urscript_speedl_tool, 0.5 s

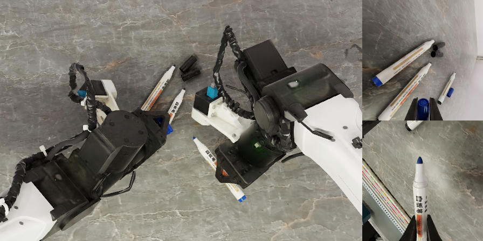R 69 674 68, -39 87 -30, 69 50 53, 13. L -37 696 157, 47 67 58, 59 -72 37, 14. Camera 751, 0 98 22, 100 0 0

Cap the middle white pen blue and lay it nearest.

speedl(in_tool([0.000, 0.000, 0.000, 0.00, 0.01, 0.00]), a=5) # right
rq_move(255) # right
speedl(in_tool([0.001, -0.003, -0.015, -0.10, 0.20, -0.17]), a=5) # left
rq_move(255) # left
